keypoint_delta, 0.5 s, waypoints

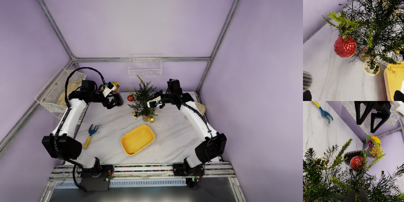R -14 550 463, -88 42 23, -22 -78 59, 4. L -246 590 508, 67 60 43, 57 -4 -82, 91. Camera 899, 0 77 64, 100 0 0

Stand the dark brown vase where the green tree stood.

R500446490499495503501501497 L500500501502500494498500502
